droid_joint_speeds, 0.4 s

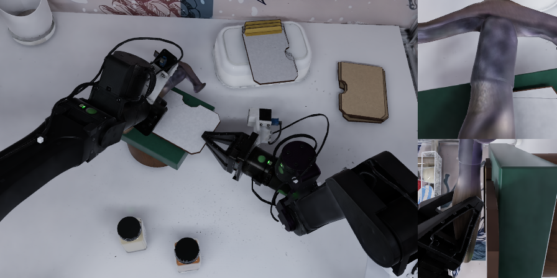R joints 27 114 34 80 -32 88, 350 -21 126, 49 87 -2, -1 -1 -100, 5. L joints -27 99 70 -16 -5 14, 426 94 147, 66 -25 -70, -55 -80 -24, 31. Camera -12 4 833, 45 -3 -89, 1 -100 4

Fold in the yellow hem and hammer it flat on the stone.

[0.00, 0.00, 0.00, 0.00, 0.00, 0.00, 1.00, 0.02, -0.12, 0.15, -0.16, -0.03, 0.12, 0.99]
